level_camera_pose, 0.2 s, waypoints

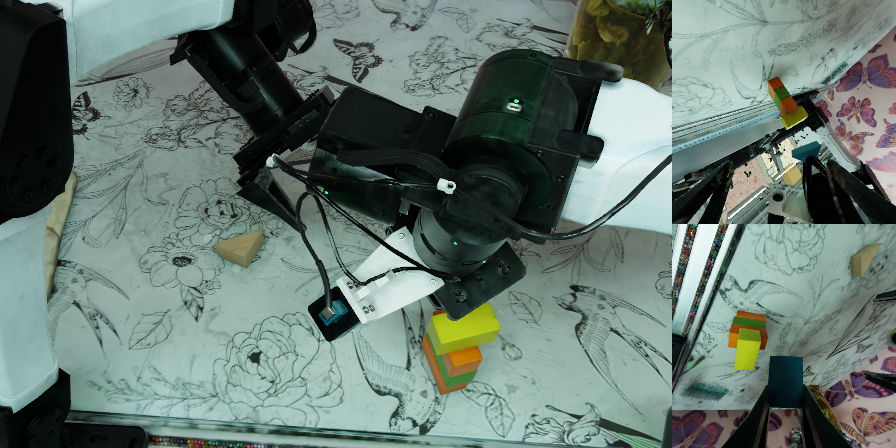R 91 505 293, 2 95 32, -54 -26 80, 29. L 5 532 385, 59 60 -54, 80 -50 32, 91. Camera 701, 1 83 55, 100 -1 0
R523626323502595532446474580029 L501633346559560446580450532091

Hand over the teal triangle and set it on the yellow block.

R526627320502598519458484589000 L501638348552568448584448516093
